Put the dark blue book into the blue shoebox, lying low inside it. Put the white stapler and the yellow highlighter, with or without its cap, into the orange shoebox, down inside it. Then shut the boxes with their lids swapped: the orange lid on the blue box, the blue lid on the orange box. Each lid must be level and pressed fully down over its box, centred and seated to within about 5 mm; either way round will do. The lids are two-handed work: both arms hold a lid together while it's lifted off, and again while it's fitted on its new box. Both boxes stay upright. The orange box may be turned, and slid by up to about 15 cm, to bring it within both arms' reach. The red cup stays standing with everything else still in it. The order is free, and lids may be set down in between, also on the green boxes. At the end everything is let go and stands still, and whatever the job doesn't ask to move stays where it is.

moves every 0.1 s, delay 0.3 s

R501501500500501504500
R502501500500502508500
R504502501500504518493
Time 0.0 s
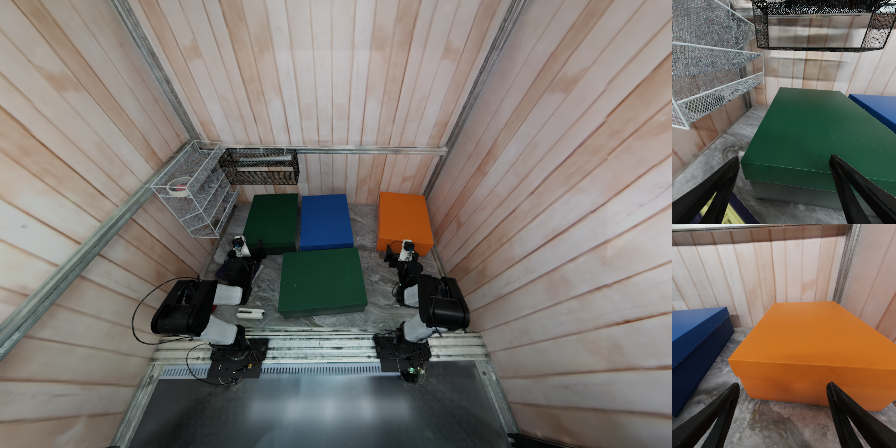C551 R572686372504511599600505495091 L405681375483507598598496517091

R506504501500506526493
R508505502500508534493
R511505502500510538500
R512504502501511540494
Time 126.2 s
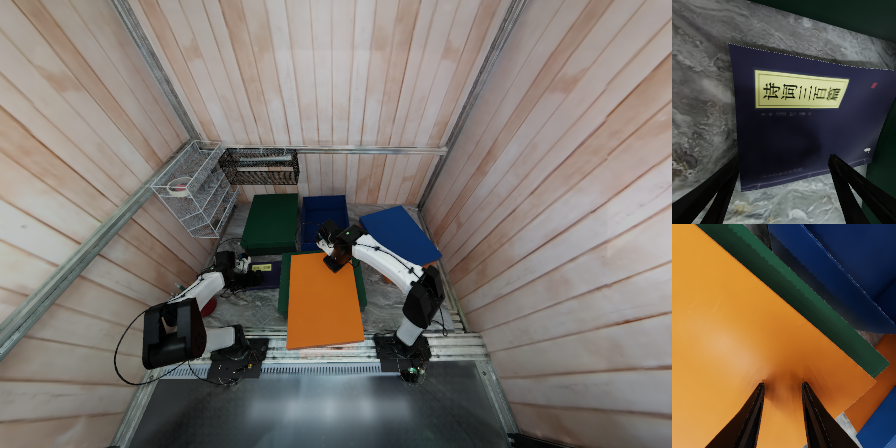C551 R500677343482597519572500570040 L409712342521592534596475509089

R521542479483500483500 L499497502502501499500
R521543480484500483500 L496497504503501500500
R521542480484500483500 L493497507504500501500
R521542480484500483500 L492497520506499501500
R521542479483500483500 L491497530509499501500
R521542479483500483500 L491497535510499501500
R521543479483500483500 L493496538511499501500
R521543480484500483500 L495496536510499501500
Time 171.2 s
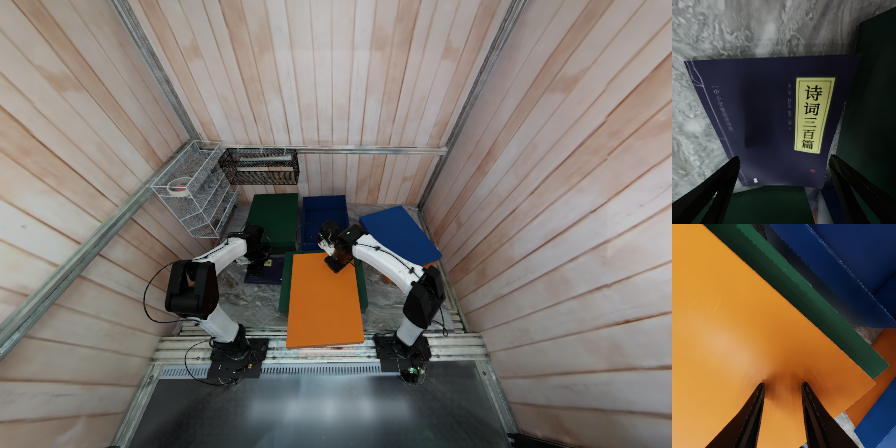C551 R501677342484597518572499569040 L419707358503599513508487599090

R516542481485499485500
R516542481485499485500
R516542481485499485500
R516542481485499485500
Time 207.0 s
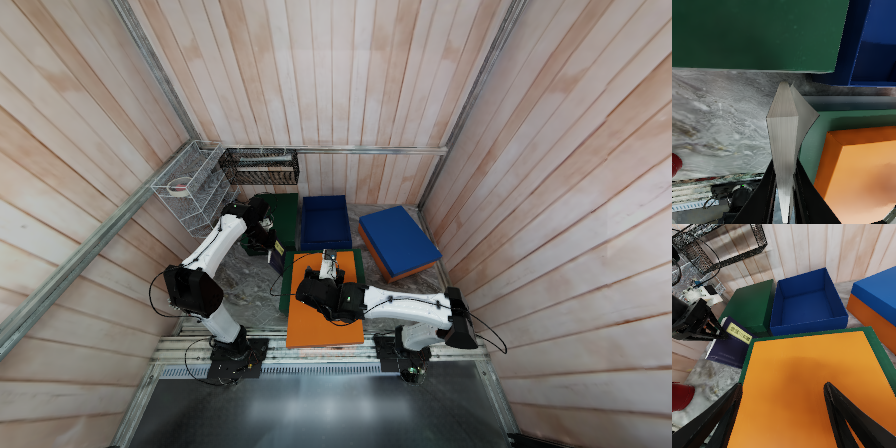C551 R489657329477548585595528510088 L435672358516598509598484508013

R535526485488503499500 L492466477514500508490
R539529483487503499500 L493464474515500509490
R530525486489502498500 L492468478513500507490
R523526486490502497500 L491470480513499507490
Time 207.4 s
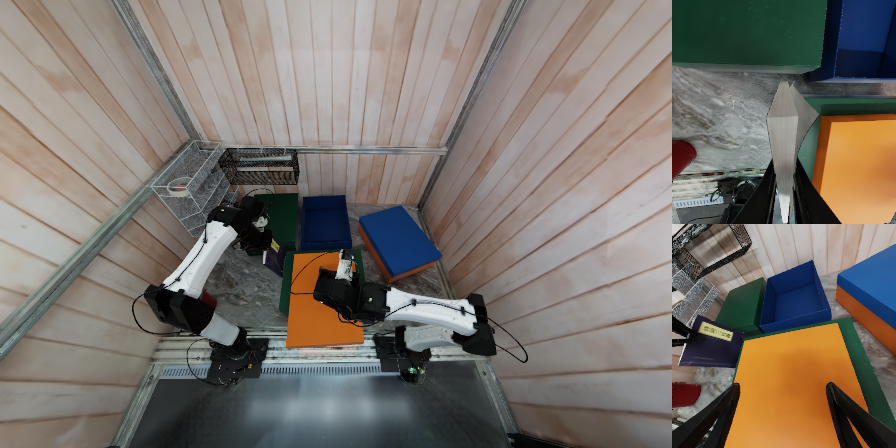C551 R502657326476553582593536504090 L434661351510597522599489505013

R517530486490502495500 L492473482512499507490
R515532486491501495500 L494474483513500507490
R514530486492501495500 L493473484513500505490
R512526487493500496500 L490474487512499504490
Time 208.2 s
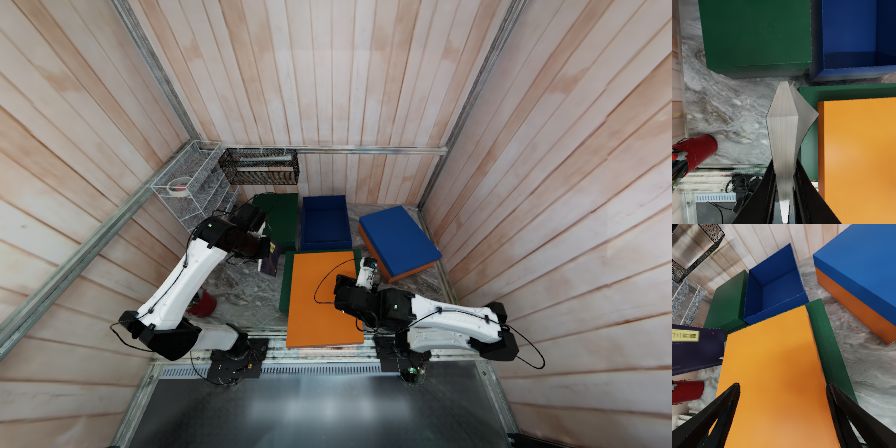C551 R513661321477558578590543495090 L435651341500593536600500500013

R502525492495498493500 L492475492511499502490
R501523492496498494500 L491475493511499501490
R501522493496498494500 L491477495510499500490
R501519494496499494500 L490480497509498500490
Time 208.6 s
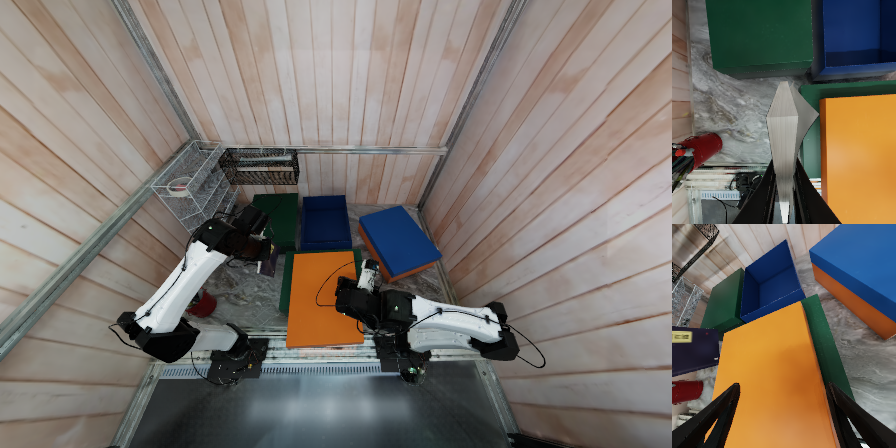C551 R514662320477560577590544493090 L436650339497593538600503499013

R501517496497499494500 L491482498509499499490
R501517496497499494500 L492483499508499499490
R501517496497498494500 L493483499508499499490
R500515496497498494500 L493483499508499499490
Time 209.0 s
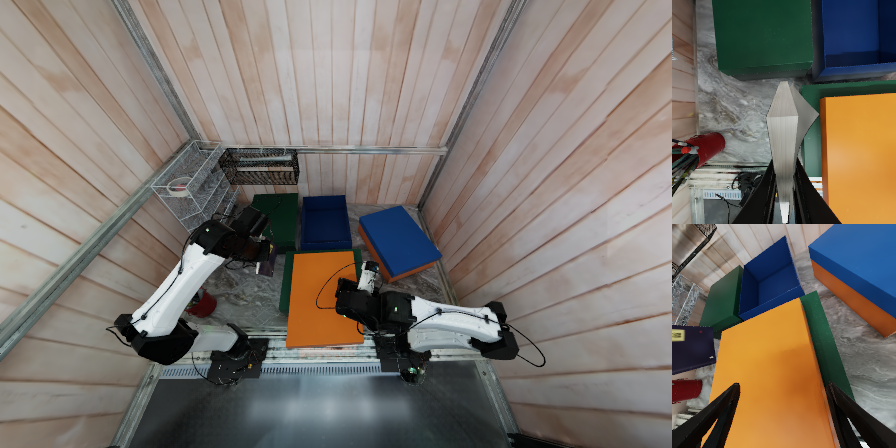C551 R514664319477560577590544493090 L435648338496592540600505499013

R500511497498499495500 L494484499507499499490
R500506498498499497500 L496489500506500499490
R501503499 L498495501
L500501502
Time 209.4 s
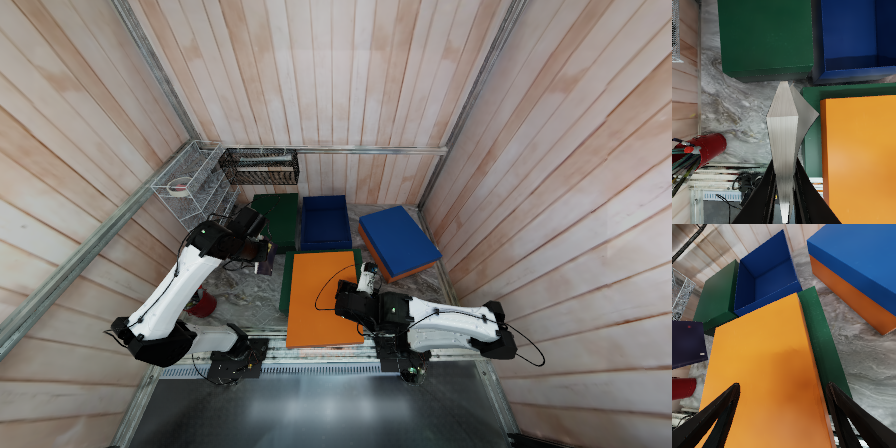C551 R514667318478562575591541493090 L434646338496590543600504500013

L501503503
L502503503
L502503503
L501503502
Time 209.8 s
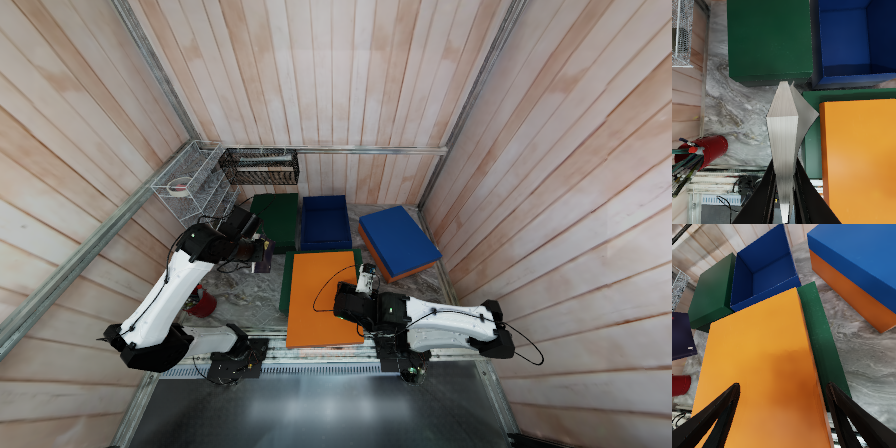C551 R514668317479564574592538493090 L433643337497588547600503501013

L501503501
L501503501
L501503500
L500502500
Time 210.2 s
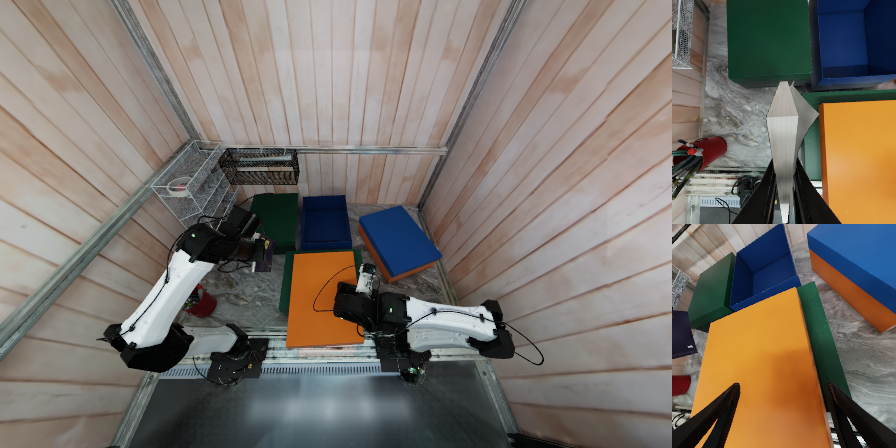C551 R514668317479564574592539493090 L434643338497588548600503501013

hold
hold
hold
L504498503501503502490
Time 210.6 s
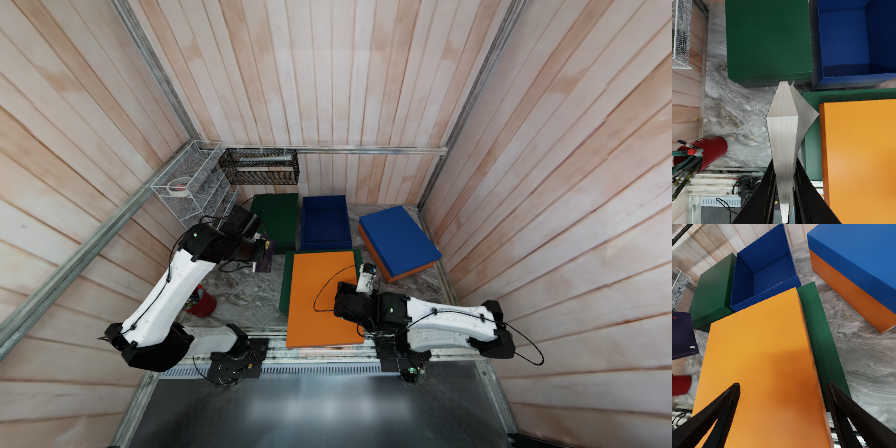C551 R514668317479564574592539493090 L434643338497588547600504500013

L507496507502506505490
L513491516506514511490
L519484524510521515490
L523477530514527518490
L524473534516529520490
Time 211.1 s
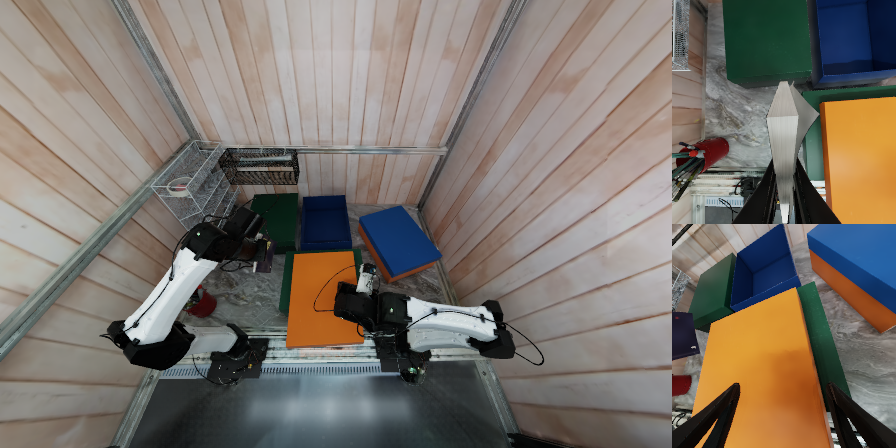C551 R514668317479564574592539493090 L435644339495589546600507496013

L526474536517531522490
L528475537516531523490
L536480537515532524490
L543484538513532525490
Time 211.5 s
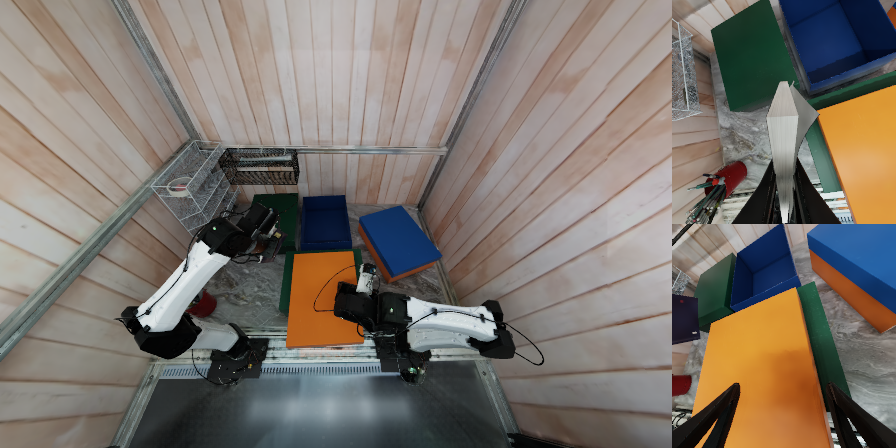C551 R514668317479564574592539493090 L443641346495583555593525472013

L551490539512531526490
L555493539511531527490
L557495539510530527490
L556494538510530527490
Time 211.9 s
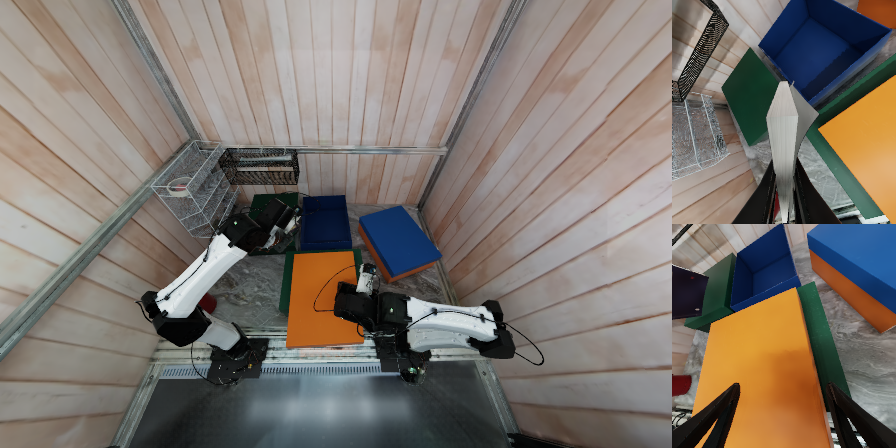C551 R514668317479564574592539493090 L457640358496576565565551445013

L550497539510527524490
L543502540509525522490
L529514544508519517490
L519523549507515513490
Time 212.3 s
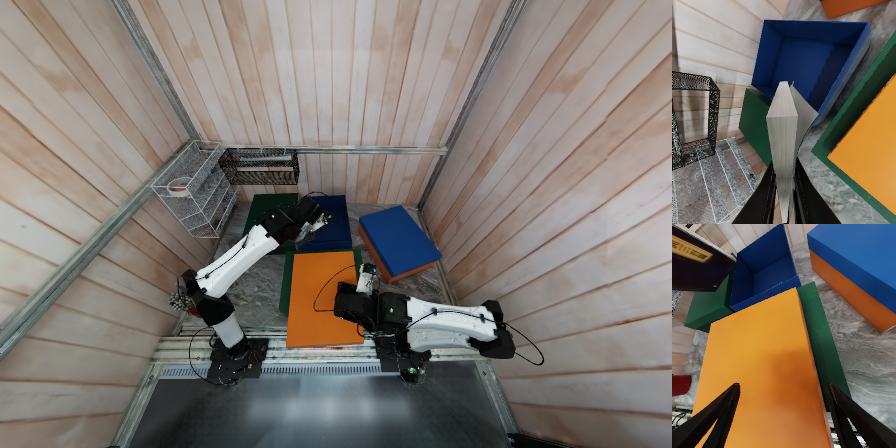C551 R514668317479564574592539493090 L475644369498571570529568432013

L511531552506511508490
L504539557505507506490
L504541557504506503490
L507540555504505500490
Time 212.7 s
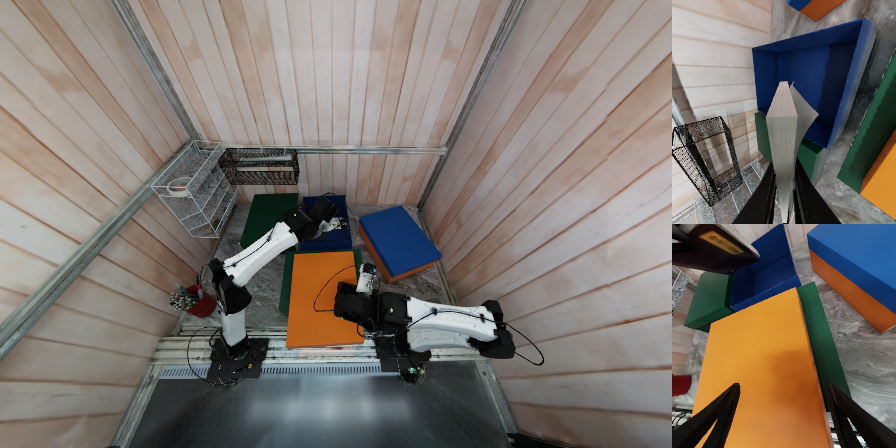C551 R514668317479564574592539493090 L483654381498568573503573432013

L509536553504505497490
L509532552504504496490
L508530550504503495490
L508526549505502495490
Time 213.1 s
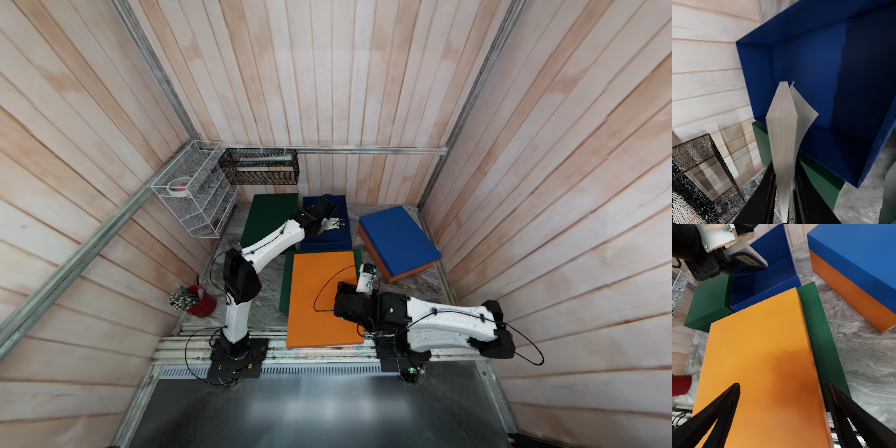C551 R514668317479564574592539493090 L482668395496569573496573431013

L509516544506502494490
L509509539506502493490
L508508529504502494490
L506509522503502495490
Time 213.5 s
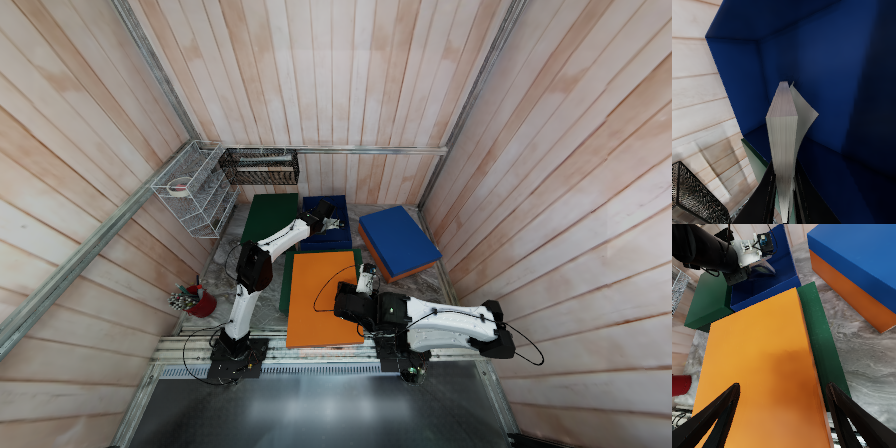C551 R514668317479564574592539493090 L482685410496569572495572431013

L505508515501501496490
L504507510500501497490
L503505508500501497514
L501504507499501498508
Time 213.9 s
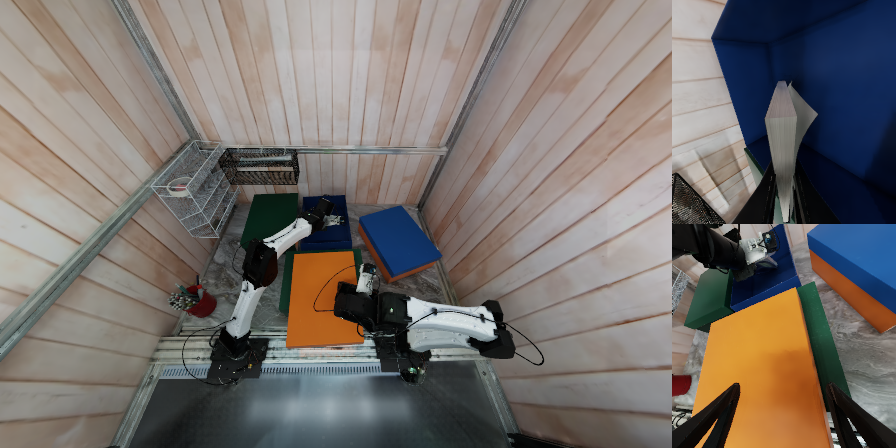C551 R514668317479564574592539493090 L483686416498566575496575434013

L501507504498501498525
L501511502497501498517
L501521497494501498530
L500531492491500498520
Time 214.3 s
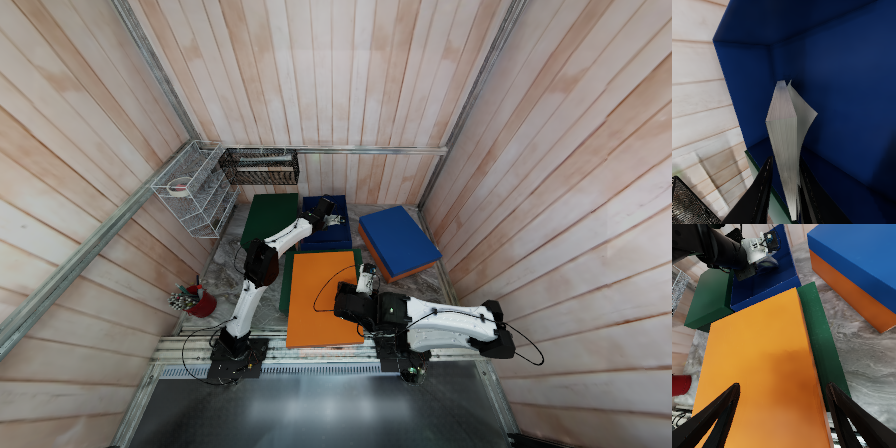C551 R514668317479564574592539493090 L484687417499566575496575434025

L500543490488500498512
L499552488486500498500
L500554489486499498500
L499553490486499497500
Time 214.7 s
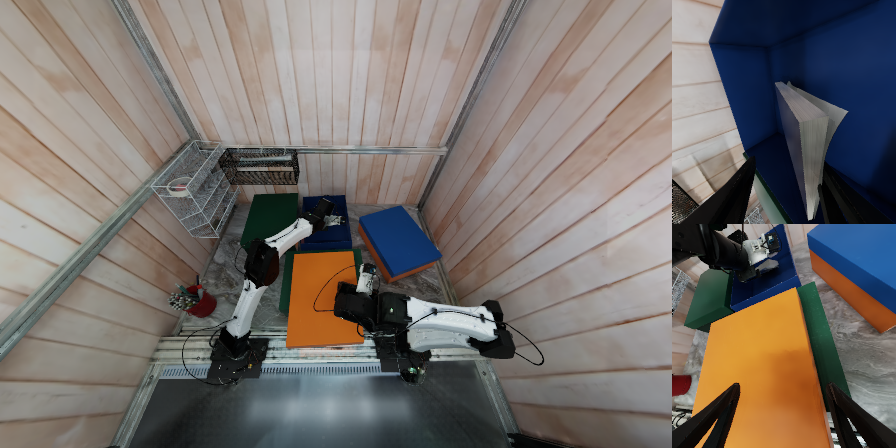C551 R514668317479564574592539493090 L484690416499568573496573432059

L499542490489499497500
L498533488490499497500
L498516483493498496500
L499503479495497495500
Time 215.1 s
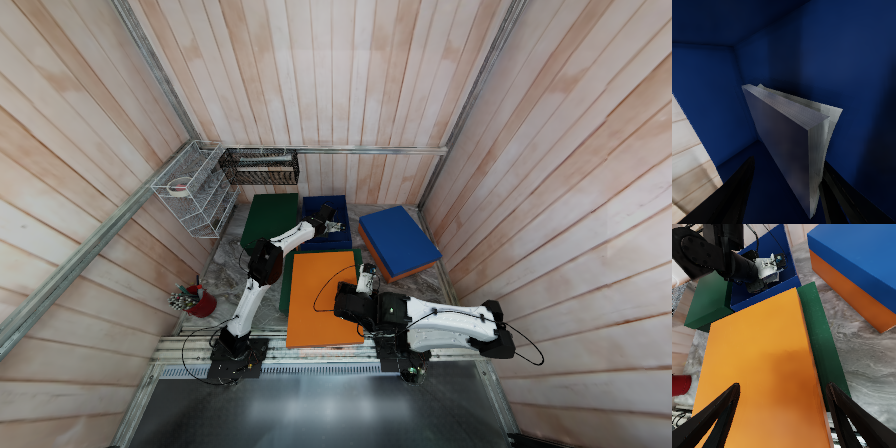C551 R514668317479564574592539493090 L485703413499575566495566425060

L500481479497495493500
L500500500500500500500
L500500500
L501502503
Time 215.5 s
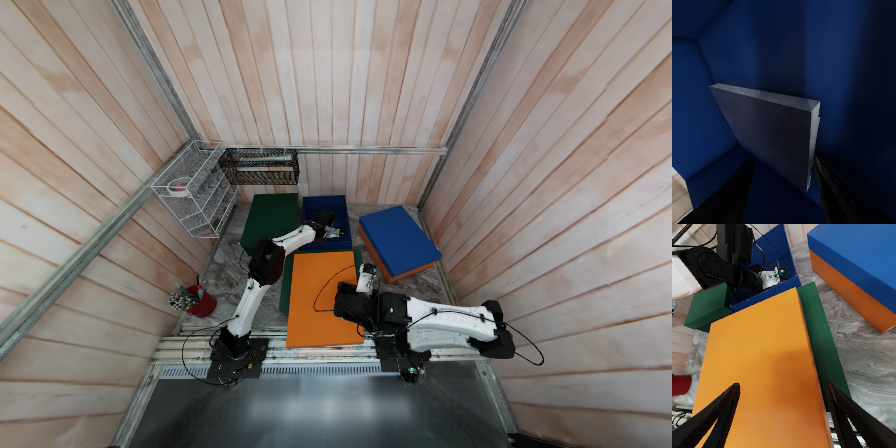C551 R514668317479564574592539493090 L483710410498579562495562421060

L501503501
L502503501
L502503501
L502501497
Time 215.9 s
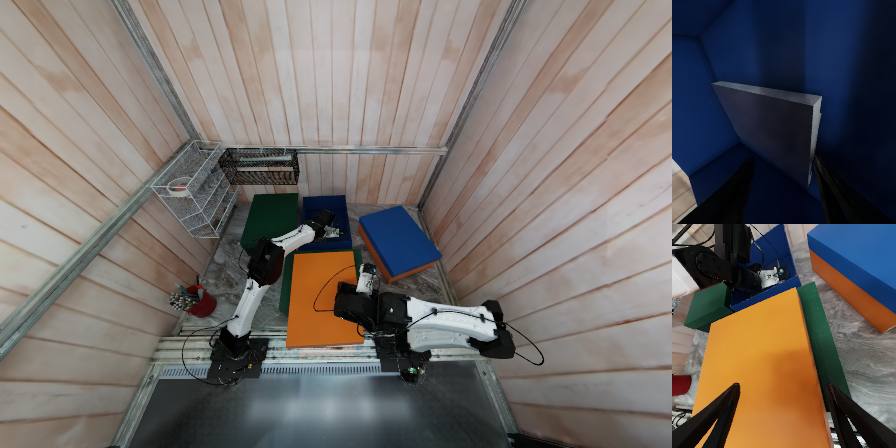C551 R514668317479564574592539493090 L482708410497578562494562422060

L502498493
L502488488499499497500
L501477484499497495500
L502456484500494491500
L503438487501491487500
L503427489501489484500
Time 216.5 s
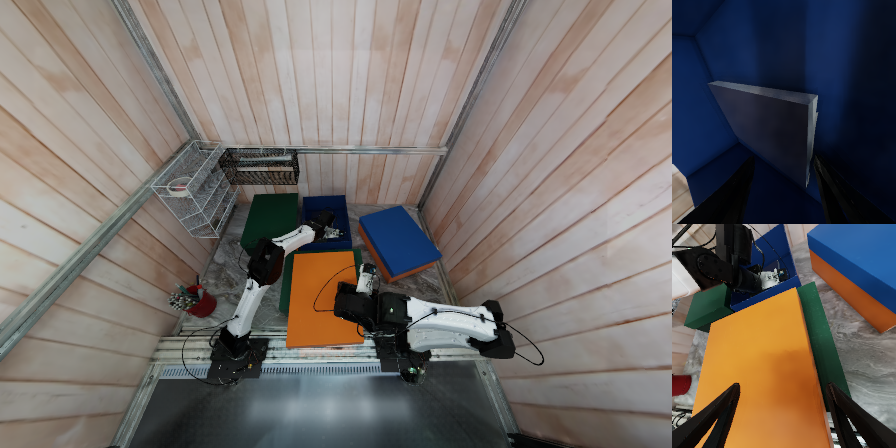C551 R514668317479564574592539493090 L482709409496578562494562421060

L503422492501489482500
L502425489500488481500
L499430485498488481500
L495441475497484479506
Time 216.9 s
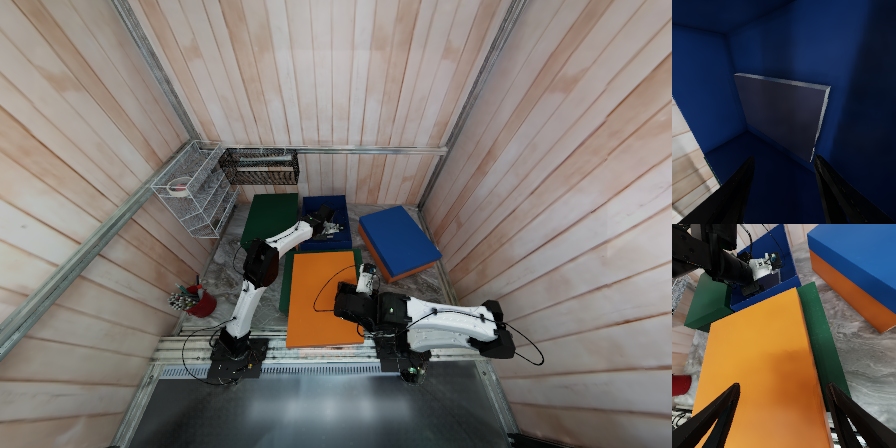C551 R514668317479564574592539493090 L482696408498577563505563423060

L492449465496481477506
L488457453496476474508
L488463446497473471505
L490468442498471469507
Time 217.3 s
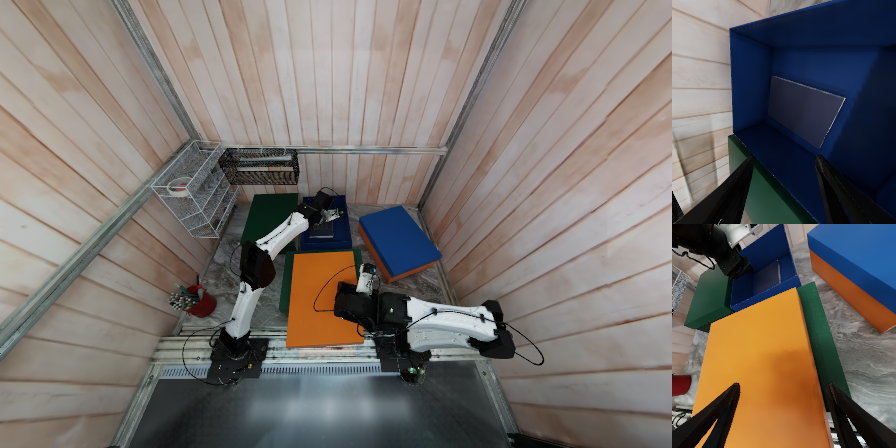C551 R514668317479564574592539493090 L483676407503575566525563426064

L492470443499470468505
L491471447500469467500
L489472448501467467500
L488479445500467466500
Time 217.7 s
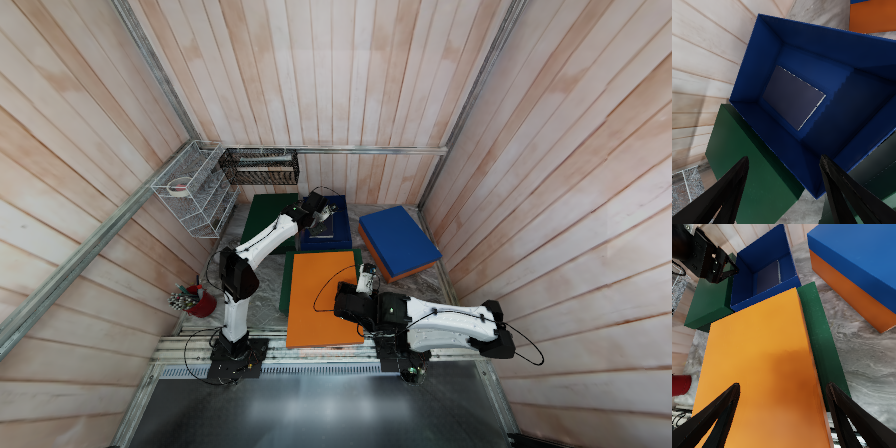C551 R514668317479564574592539493090 L478666389505577564559549436074

L488485441500467466500
L488494437498467466500
L488497436498467466500
L487500436498467466500
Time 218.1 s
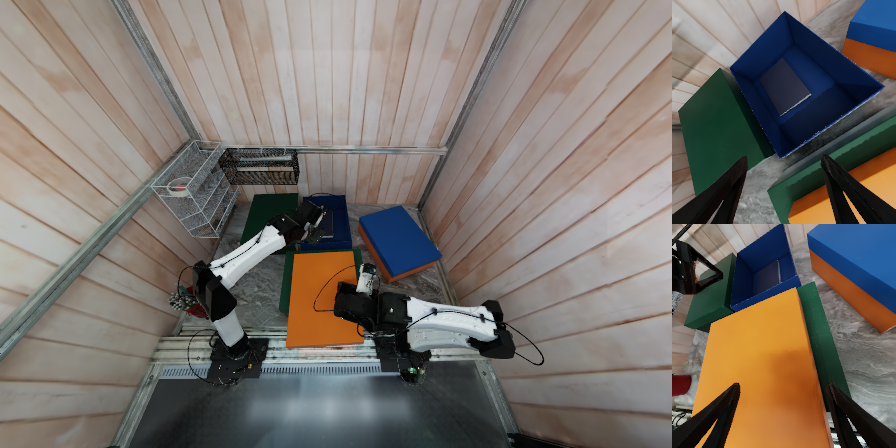C551 R514668317479564574592539493090 L474660371508575565586528457074

L485502436498466467500
L484503436497466467500
L482504436496465467500
L480509439495468472500
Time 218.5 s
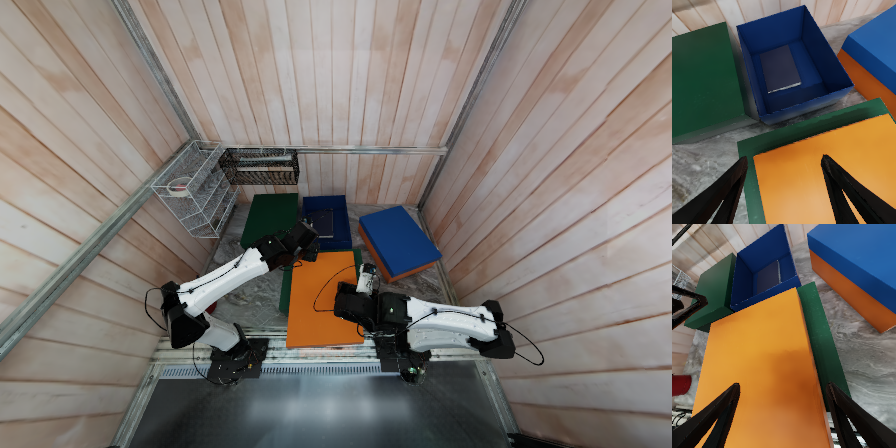C551 R514668317479564574592539493090 L471660350513574566598500482074

L478513442495470476500
L478518450496476485500
L478522456497482492500
L478519469499486497500
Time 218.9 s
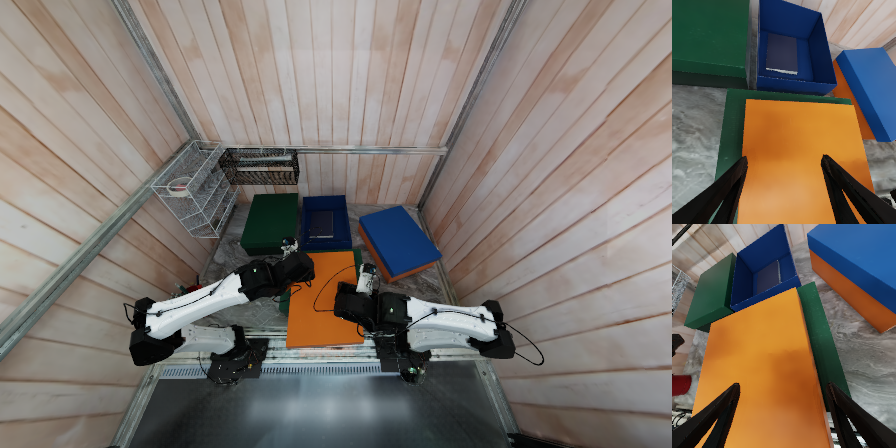C551 R514668317479564574592539493090 L470661332518572567596473504074

L479516478500489499500
L481508490501491500500
L483504496501493501500
L484502499501495502500
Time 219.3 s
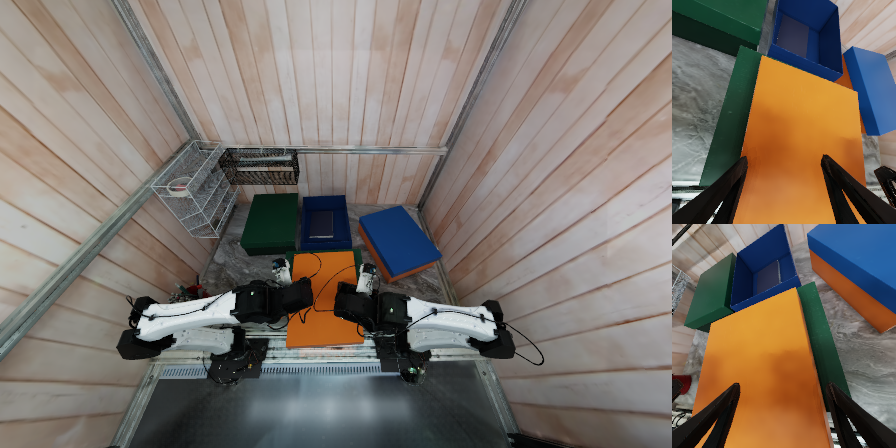C551 R514668317479564574592539493090 L468667317517573566591463517074

L485502499501497503500
L486502499501498504500
L487502499501498504500
L489502499500498504500
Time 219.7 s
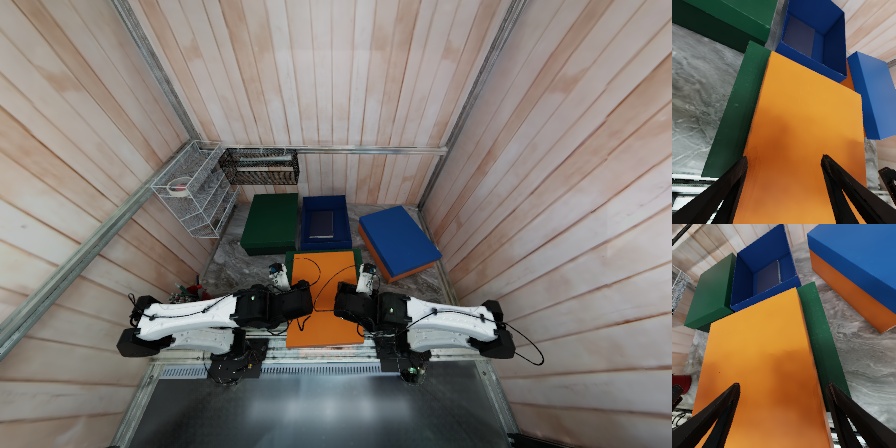C551 R514668317479564574592539493090 L467668316516572567590460521074

L492502499
L496501499
hold
hold
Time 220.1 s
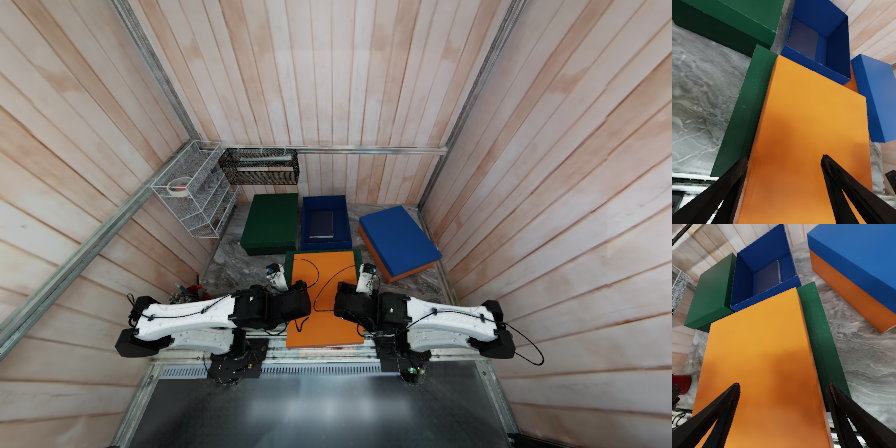C551 R514668317479564574592539493090 L464668316513572568590463522074

hold
hold
hold
R499504502500501500500 L502504502
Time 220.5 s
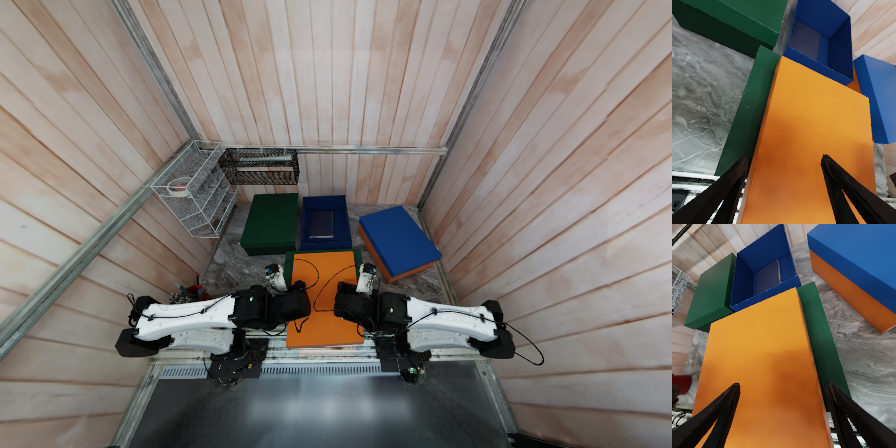C551 R514668317479564574592539493090 L464668316512572568590463522074

R498508504501502500500 L502508503
R497515506 L502516504
R497519507 L504518504500501499500
R496519508 L505517505
R496511506 L506509505501501497500
R495509504 L507507504501501497500
R494508502 L507506503
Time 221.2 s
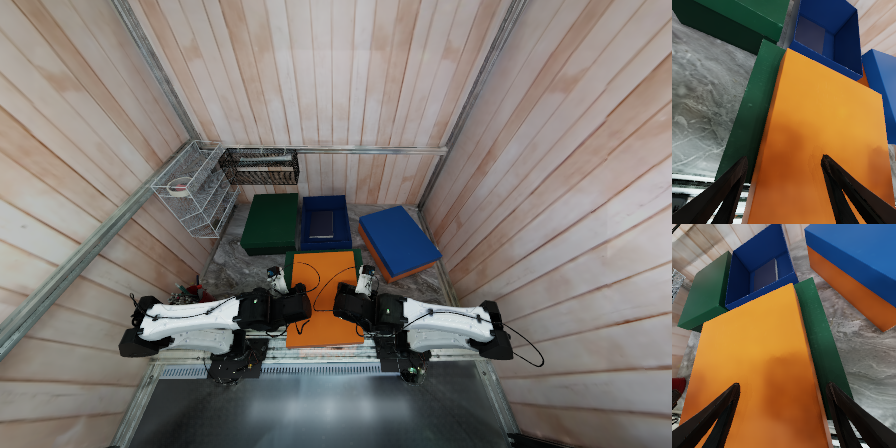C551 R515674319480564574592538492090 L463674316511573568591466522074

R495511501 L505508503
R496512501 L505508503
R496511501 L505508503
R497510501 L505507503
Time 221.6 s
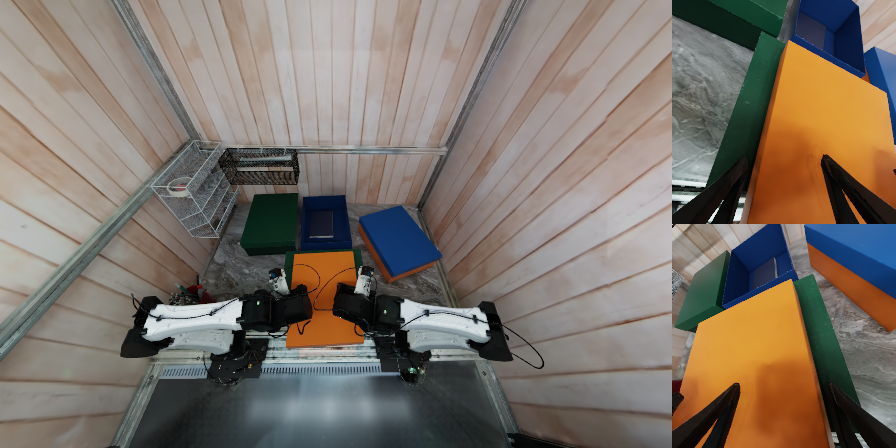C551 R514676320480563575592539492090 L464677316512572568591464522074

R497509501 L504508503
R498507501 L503506503
R498505501 L503504503
R499503501 L503501503
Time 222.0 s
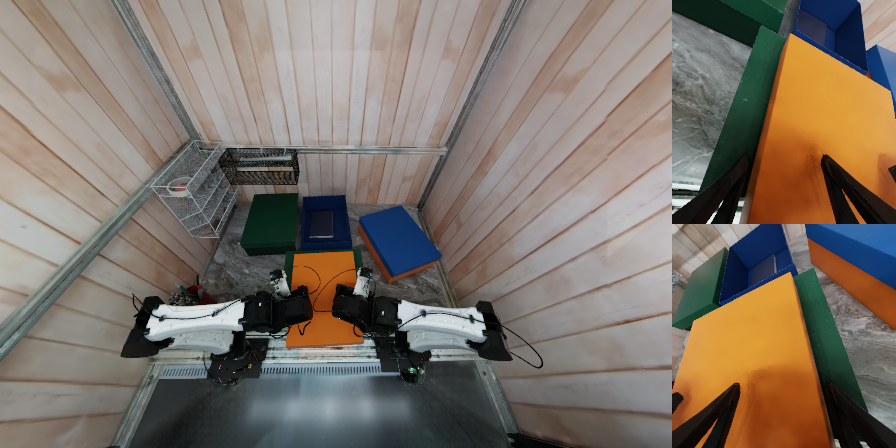C551 R513678320480563575592539492090 L465679316513572568590463522074

R499503501 L503501503
R499504501 L502501502
R499504500 L502501502
R499503500 L502501502
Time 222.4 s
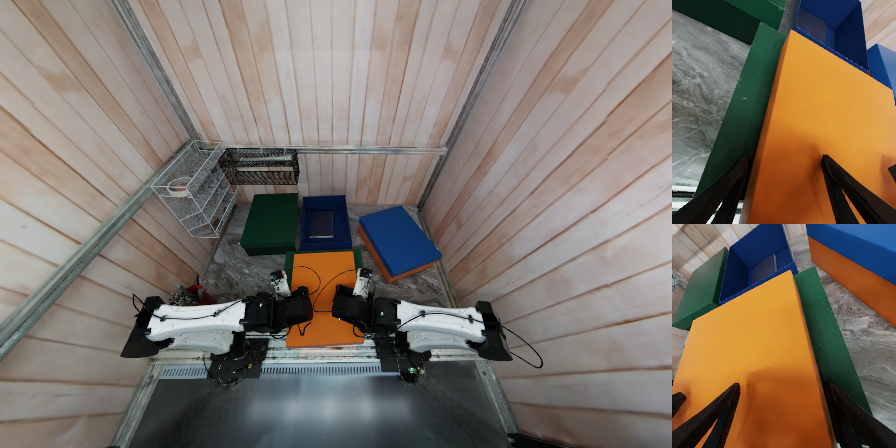C551 R513679320479563575591540492090 L465680316513572568590463522074

R500502500 L501501502
hold
hold
hold
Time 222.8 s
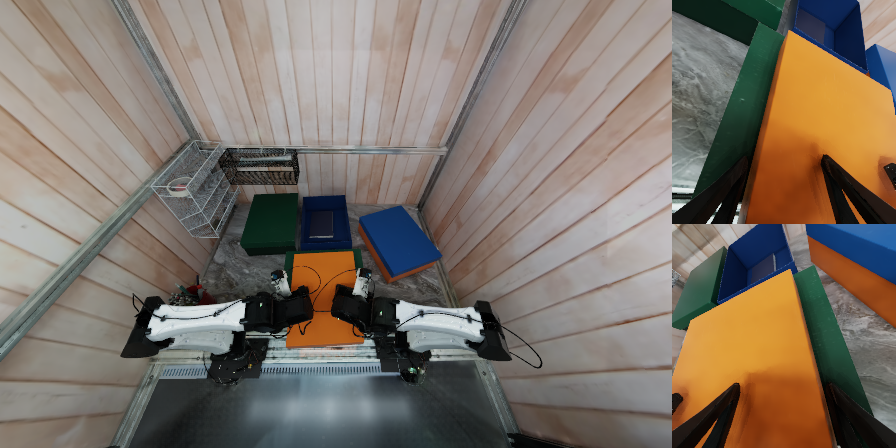C551 R513680320480563575592539492090 L465680317513572568590463521074

R497500499 L503501499
R494500499499501501500 L506501500
R490500498499500503500 L510500500499500497500
R487498498499500505500 L513498499499501494500
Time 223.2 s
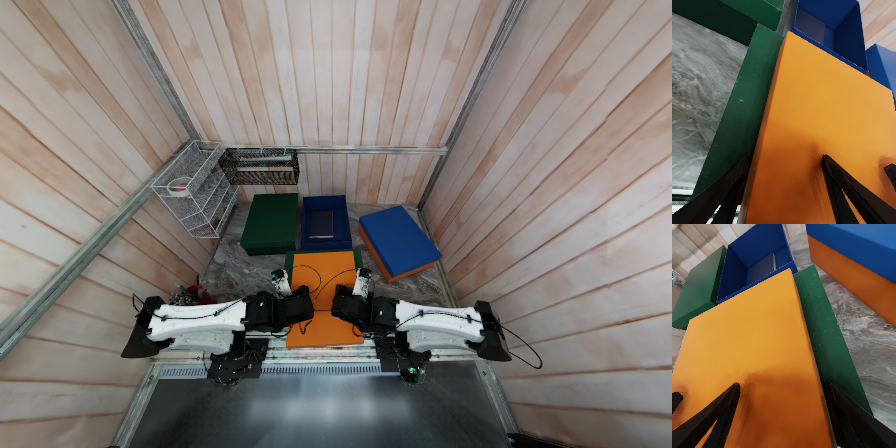C551 R513680320480563575592539492090 L465680317513572569591463521074

R483496498498500509500 L516496498499501492500
R479494497498499511500 L519494498498502490500
R476492496498498514500 L523493497498502488500
R472490496497498516500 L527492497498502485500
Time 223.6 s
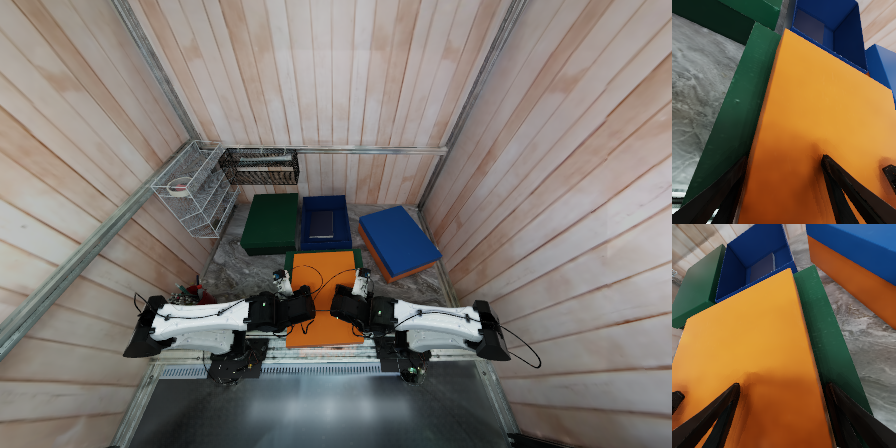C551 R513680320481563575592537492090 L466680317513571569591463521074

R472491496497498515500 L527492497498502485500
R473491496497498515500 L527493497498502485500
R474485498498498515500 L526487498498502485500
R474479499498498515500 L525480499498502486500
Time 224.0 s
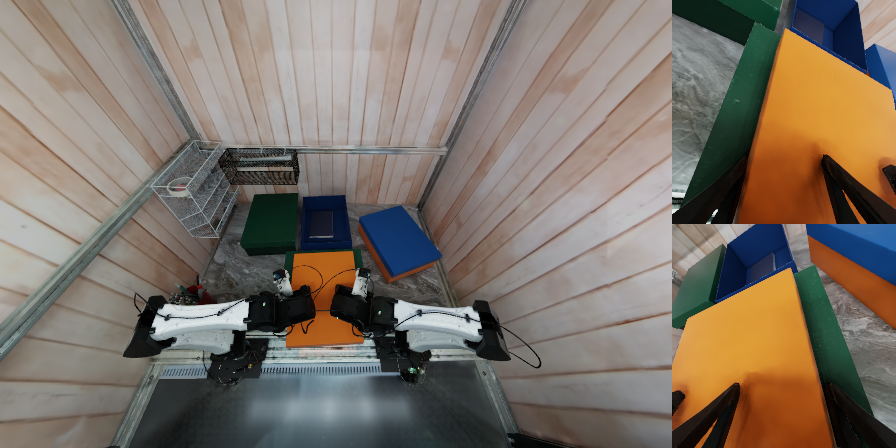C551 R513680320481563575592537492090 L466680318513571569591463521075

R474470501497498515500 L524470501498502485500
R475462503497498514500 L524460502498502485500
R476461502498498513500 L525459502498503485500
R476465501499497512500 L525464501498503486500
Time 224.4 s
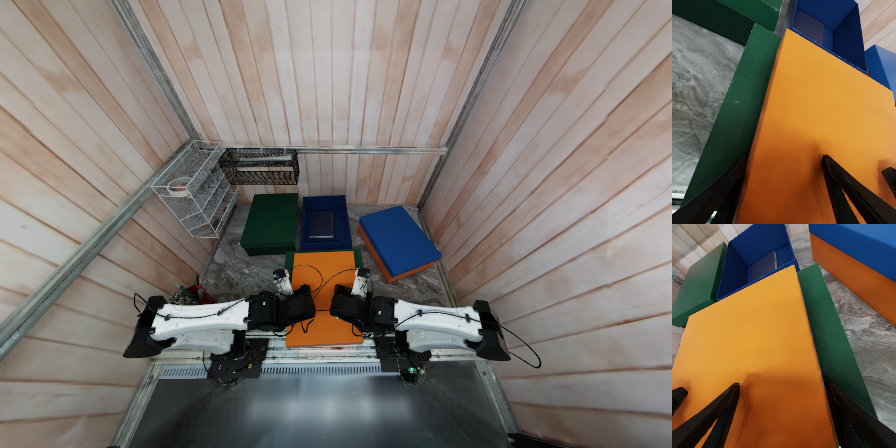C551 R512680320480564574592538492091 L466680318513571569591463521075

R477475499499497512500 L525474499498503486500
R477480498499497512500 L525480497498503486500
R478482497499497513500 L526483497499503485500
R478482498499497513500 L526483497499503485500
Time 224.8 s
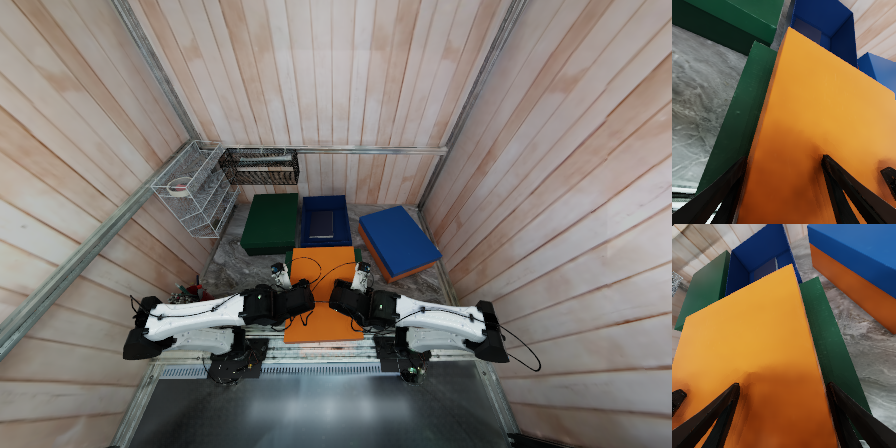C551 R511673322481564574592538491091 L466673320512572569591464522075

R478482498499497513500 L526483498499502485500
R478482498499497513500 L526483498499502485500
R478483498499498513500 L525484498499502485500
R478484498499498513500 L525485498500502485500
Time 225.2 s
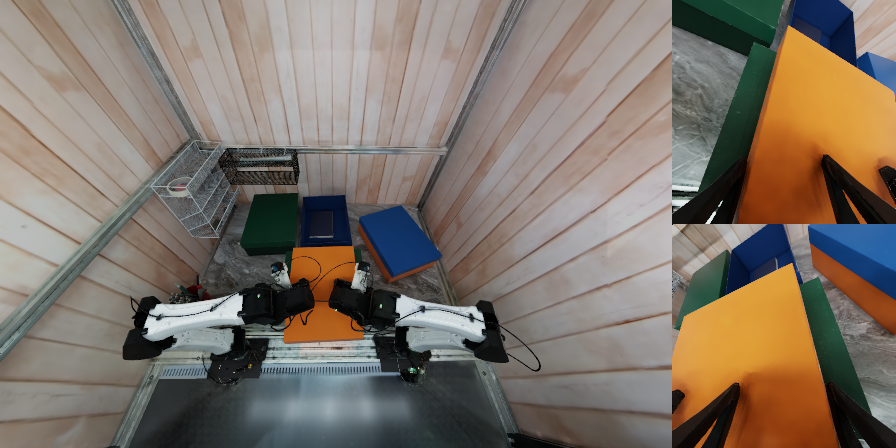C551 R511673322481565574592538491091 L466672320512572568591464522075

R478484498499498513500 L525485498500502485500
R477486506499497512500 L526483507500502485500
R475487515499497512500 L527481515501503484500
R472484528501496513500 L528480529501503484500
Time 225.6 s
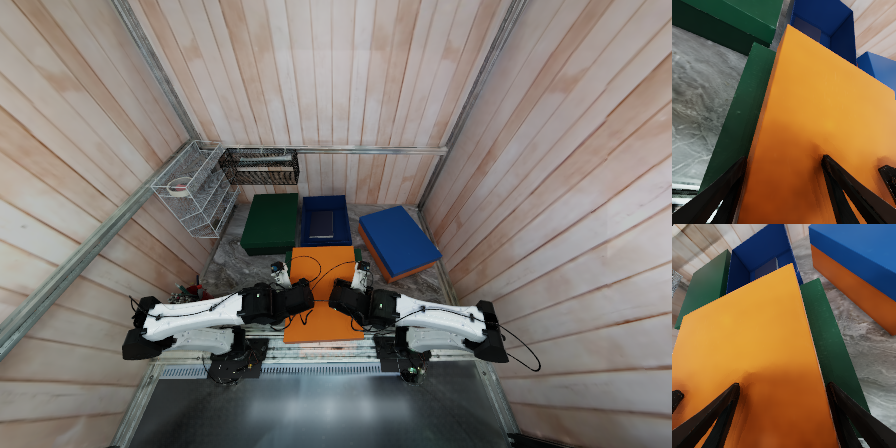C551 R511673322481565574592538491091 L466672320512573568591464522075

R470480537502494514500 L530480539502504485500
R469477538504493514500 L531481539503506486500
R469476539504492513500 L532482540503508488500
R468476540505491512500 L530482541503509489500
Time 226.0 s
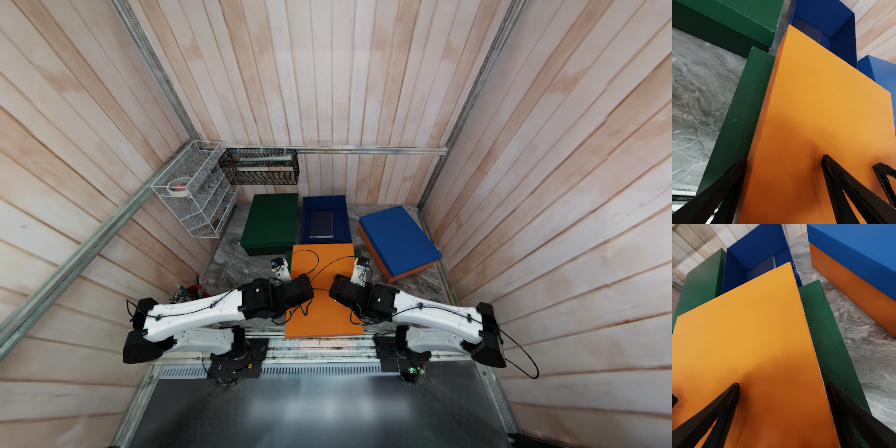C551 R511674329482567572592538488091 L466671327512573567590463524075

R468475542505490512500 L530480543503509488500
R468475543505490512500 L530480545504509488500
R467475544505489512500 L530479545504509488500
R467475541506489511500 L530479543504510488500
